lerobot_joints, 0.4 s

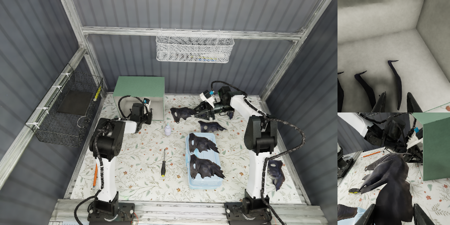R joints 5 128 108 -62 -74 -67, 433 -98 188, -6 96 -27, 97 -1 -25, 46. L joints -12 123 69 19 5 3, 539 177 44, 77 -25 -58, -31 -95 0, 24. Camera -114 58 877, 62 -1 -78, -1 -100 1
{"right_j1.pos": 5.1, "right_j2.pos": 128.2, "right_j3.pos": 108.2, "right_j4.pos": -61.6, "right_j5.pos": -73.5, "right_j6.pos": -66.9, "right_grip.pos": 51, "left_j1.pos": -11.7, "left_j2.pos": 122.5, "left_j3.pos": 68.8, "left_j4.pos": 18.6, "left_j5.pos": 5.0, "left_j6.pos": 3.4, "left_grip.pos": 27}

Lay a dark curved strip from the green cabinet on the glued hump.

{"right_j1.pos": 5.1, "right_j2.pos": 128.2, "right_j3.pos": 108.1, "right_j4.pos": -61.6, "right_j5.pos": -73.5, "right_j6.pos": -66.9, "right_grip.pos": 38, "left_j1.pos": -13.0, "left_j2.pos": 125.4, "left_j3.pos": 71.4, "left_j4.pos": 19.2, "left_j5.pos": 2.0, "left_j6.pos": 1.4, "left_grip.pos": 26}
